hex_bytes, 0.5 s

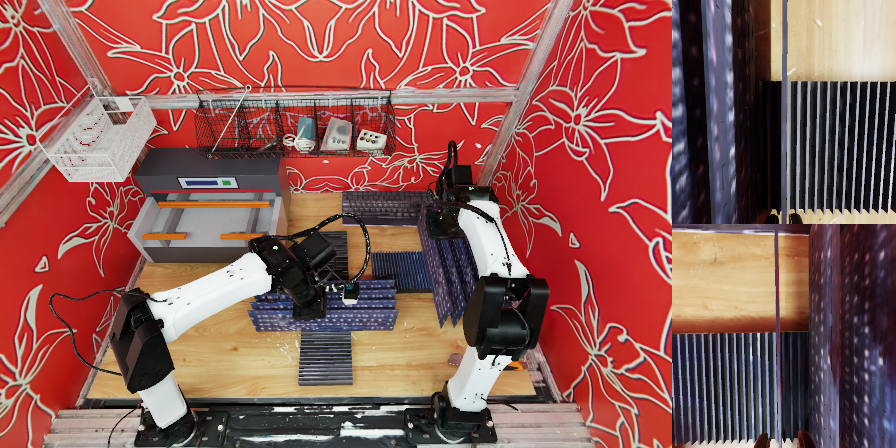R 266 691 545, 2 93 38, 100 -2 1, 15. L -46 730 341, 31 95 -1, 1 -1 -100, 2. Camera 873, -1 76 64, 100 2 0

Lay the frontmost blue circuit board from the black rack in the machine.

9F463E92D7EB8EC809D379098046147FD8C67ACFFF
